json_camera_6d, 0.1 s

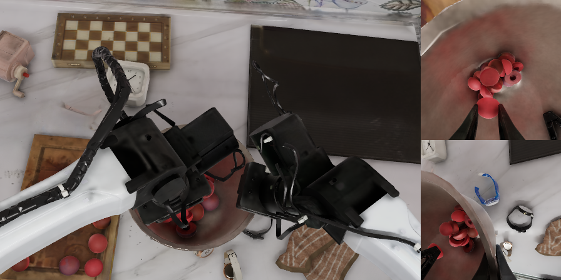R 63 85 747, -34 11 93, 91 30 30, 8. L -54 89 729, 4 28 96, 89 -45 10, 27. Camera 863, 8 -42 -90
{"right": {"position": [0.063, 0.085, 0.747], "rotation": [0.247, -0.947, 0.205, 0.907, 0.301, 0.296], "gripper": 0.008}, "left": {"position": [-0.054, 0.089, 0.729], "rotation": [-0.456, -0.851, 0.262, 0.889, -0.448, 0.095], "gripper": 0.027}}

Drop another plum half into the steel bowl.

{"right": {"position": [0.063, 0.085, 0.747], "rotation": [0.248, -0.947, 0.205, 0.906, 0.301, 0.296], "gripper": 0.000}, "left": {"position": [-0.051, 0.086, 0.730], "rotation": [-0.462, -0.855, 0.236, 0.886, -0.456, 0.083], "gripper": 0.027}}
